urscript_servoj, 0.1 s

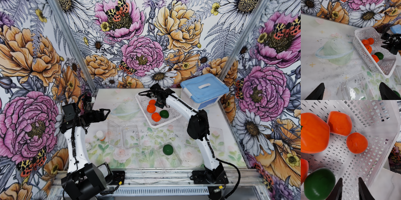R joints 36 135 127 -59 23 -33, 482 -37 130, 54 -10 -84, 74 -43 52, 25. L joints 30 66 60 -44 48 10, 306 335 252, 75 -43 -51, -21 -87 44, 86. Camera -133 58 886, 64 -1 -77, -1 -100 1
servoj([0.6268, 2.3479, 2.2205, -1.0211, 0.3966, -0.5739]) # right
rq_move(187) # right
servoj([0.5187, 1.1548, 1.0396, -0.7599, 0.8426, 0.1781]) # left
rq_move(21) # left

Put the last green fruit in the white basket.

servoj([0.6467, 2.1797, 2.0456, -1.0774, 0.3001, -0.6458]) # right
rq_move(156) # right
